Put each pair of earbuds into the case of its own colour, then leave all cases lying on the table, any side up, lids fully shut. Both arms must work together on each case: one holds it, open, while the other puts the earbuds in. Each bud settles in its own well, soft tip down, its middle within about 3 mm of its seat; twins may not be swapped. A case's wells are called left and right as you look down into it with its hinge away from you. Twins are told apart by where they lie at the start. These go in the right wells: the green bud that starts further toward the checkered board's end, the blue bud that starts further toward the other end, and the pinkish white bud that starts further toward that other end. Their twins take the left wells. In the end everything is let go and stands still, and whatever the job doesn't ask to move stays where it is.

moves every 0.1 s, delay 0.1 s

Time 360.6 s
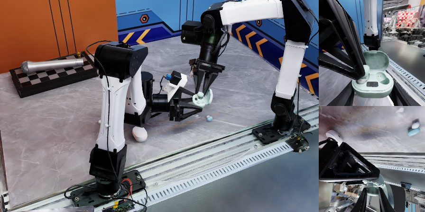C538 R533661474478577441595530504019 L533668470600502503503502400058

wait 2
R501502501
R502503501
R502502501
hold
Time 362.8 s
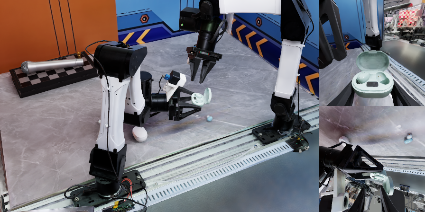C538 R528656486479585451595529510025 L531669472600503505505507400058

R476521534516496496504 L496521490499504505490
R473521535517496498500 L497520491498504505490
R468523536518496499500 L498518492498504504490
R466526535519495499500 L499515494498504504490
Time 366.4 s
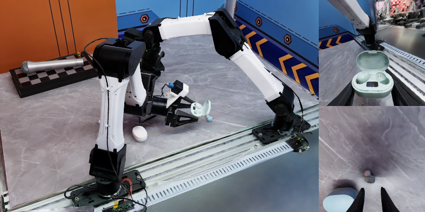C538 R489690531491597524592499539027 L531679472599515495492515402058

R500497500
R500498500
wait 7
R499502500
R498506501500501499500
R497510502
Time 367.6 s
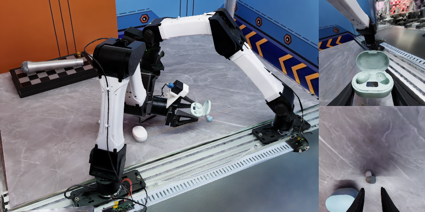C538 R488689531490596525592500539027 L531679472599515495492516402058

R497515502
R500519502499502498500
R500516501
R499514502
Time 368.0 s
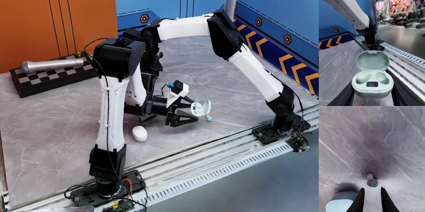C538 R487692531491597524593499537027 L531679472599515495492516402058

R498514502
R498516503
R499516503
R500514502
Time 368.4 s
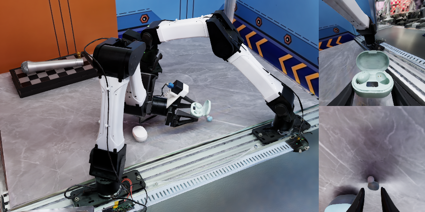C538 R486693532490596525593500537027 L531679472599515495492516402058

R501512501
R501510501
R501510501
R502510500
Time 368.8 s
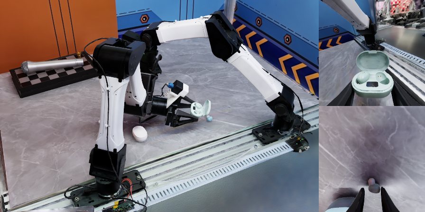C538 R486694532490596525593500537027 L531679472599515495492516402058

R503508500
R503505500
R502502500
hold
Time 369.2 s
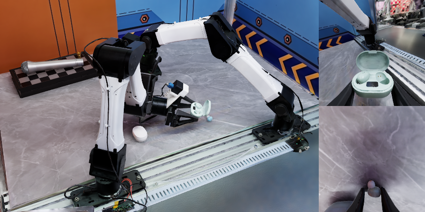C538 R486696532491597524593500537027 L531679472599515495492516402058

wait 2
R501501500500500499495
R501501500500500499495
R501500500500500499493
R501499500500500500493
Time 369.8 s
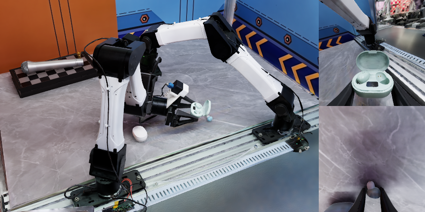C538 R486696532491597525593499537022 L531679472599515495492516402058

R501499500500500500493
R500499500500500500493
R500499500500500500495
R500499500500500500495
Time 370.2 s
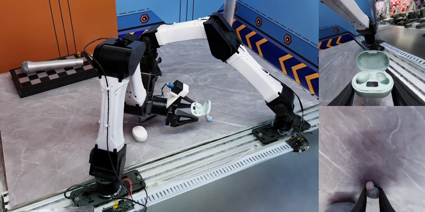C538 R486696532491597525593499537019 L531679472599515495492516402058

R501492499500500500506
R502485498
R510475492495500501500 L499502499
R517464486491500502500 L498503499500501500490
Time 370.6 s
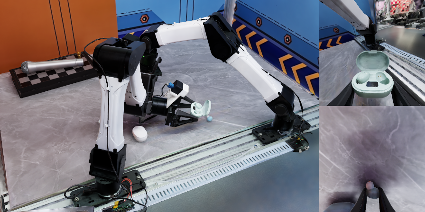C538 R487696532493597524593498537019 L531679472599515495492516402058

R518461484490500503500 L498504498
R521456479488499505500 L498505497499502499490
R522456473486499507500 L498506497498502499490
R525460468484499507500 L497507496498503499490
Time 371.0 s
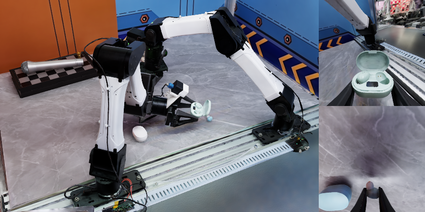C538 R495689528493599514593501536019 L532679472599515495492518402058

R526461465482498507500 L498508495497504498490
R525462464481498507500 L499509494496504498490
R525463463481498506500 L500510494495504498490
R526463462481497506500 L500509494495504498490
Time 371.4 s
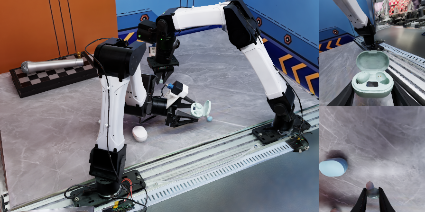C538 R504681520491600499594509534019 L532679472599514493490518402058

R527463461481497506500 L500508495495504498490
R527462461481497506500 L500507495495504498490
R527461462482498507500 L499507495495503498490
R528461462482499508500 L498508495494503499490
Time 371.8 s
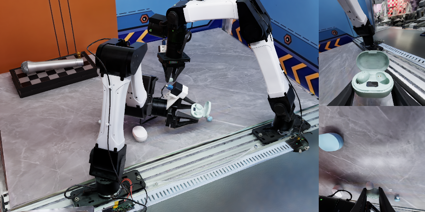C538 R512674511489598483593516532019 L532680472599512491489518402058

R529462462483499508500 L497509495494503499490
R529463461483499508500 L496510494494504499490
R528464460483499509500 L494511494493504499490
R528466459482499509500 L493512495493503499490
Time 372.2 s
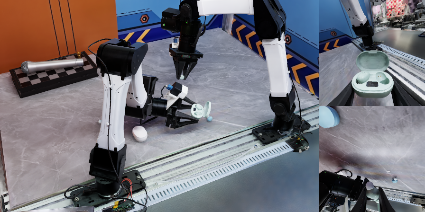C538 R523665501484594469593525528019 L532680471599511489487517402058

R528470456481499508500 L493512494493503499490
R527474454480499508500 L493512494493504498490
R524477455480499508500 L494511494494504498490
R519483452478497507500 L496509495495504498490
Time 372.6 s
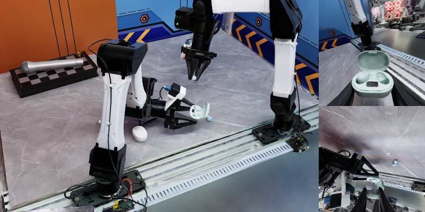C538 R532661491481587455592531523019 L531681471599509487486514402058

R515488449476496506500 L498507494495504499490
R509490458480496505500 L499506495496504499490
R504495458478495503500 L502505495495504499490
R498497458478493502500 L504505495495504500490
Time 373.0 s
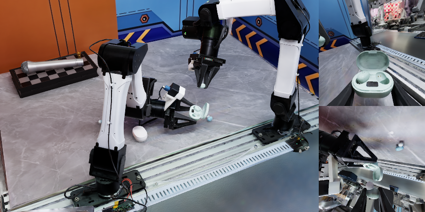C538 R535661482482579442592535519019 L531681471599508486485515402058

R498498463481494502500 L504506494495503500490
R497502466481494499500 L505506495494503500490
R496502470482495499500 L505506495494502500490
R495502471483495499500 L505506496494502501490
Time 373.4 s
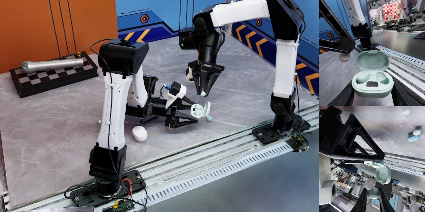C538 R534665474488571430591535520019 L532680471598508484483515403058

R497501473484496498500 L505506497495502501490
R500499477487497499500 L504507498495501501490
R501498481489499500500 L502508497495501501490
R502498483490499500500 L501508497495500501490
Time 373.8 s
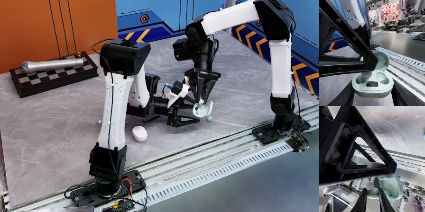C538 R534668470494564424592533520019 L534679471598507483482515403058

R501499484491499500500 L501509498495500502490
R500500485491499501500 L502509498495500502490
R500501485491499501500 L502509498495500502490
R500498487492500502500 L501509498495500502490
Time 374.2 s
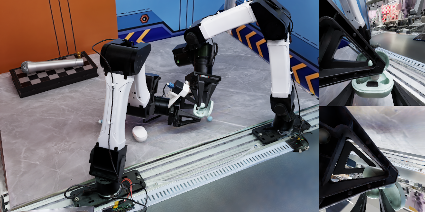C538 R535670468496562422592532520019 L534679471598507483482515403058

R498495489493500502500 L500509498495500502490
R498493490494500502500 L500509498495500502490
R498492490494500502500 L500509498495500501490
R498492490494500502500 L500508498496500501490
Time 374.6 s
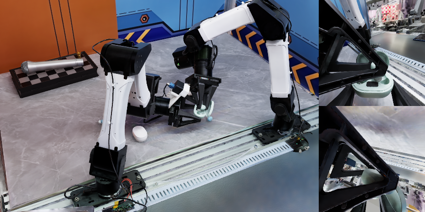C538 R535671468496561421592532520019 L535679471598508483482514403058

R498492490494500502500 L500507498497500501490
R499493492495500502500 L500504499
R500494494496501501500 L500502499
R501496497
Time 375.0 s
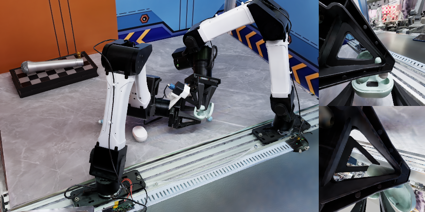C538 R534670466494558419591536519019 L535681471598508482482512402058

R502497498
R502498499
hold
hold
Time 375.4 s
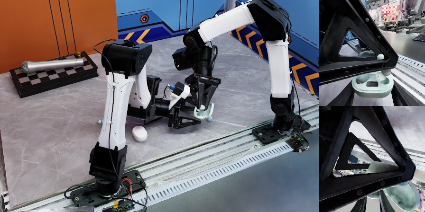C538 R534669465494556418592536518019 L535681471598508482482511402058

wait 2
R501501501502499499500
R502503501503499499500
R503506502504499498500
R504509503505499497500
R504509503506499498500
R502510504506499499500
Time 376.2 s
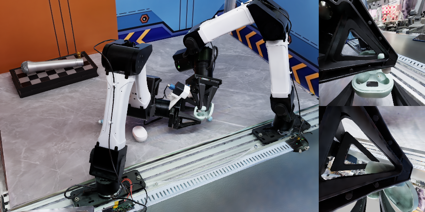C538 R535670465496557418592533519019 L535681471598508482482511402058

R500511504506499499500
R498512505505499500500
R497513504505499500500
R498511504504499500500
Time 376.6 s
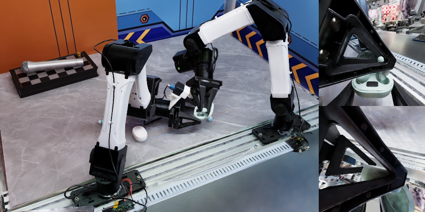C538 R535672465497558419592533520019 L535681471598508482482511402058

R498510504504499500500
R498508504503499500500
R499508504503500499500
R499508504503500499500
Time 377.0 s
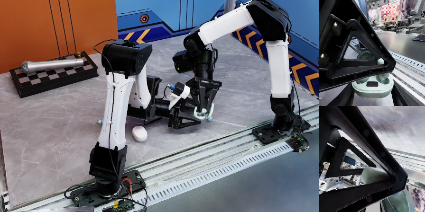C538 R535672465497559419592533520019 L535681471598508482482511402058

R499508504503500499500
R499507504
R499505503
R500504501
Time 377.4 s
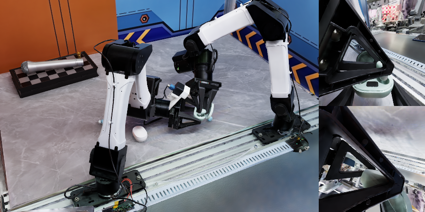C538 R535674466497560420592533521019 L535681471598508482482511402058

R500501501
hold
hold
hold
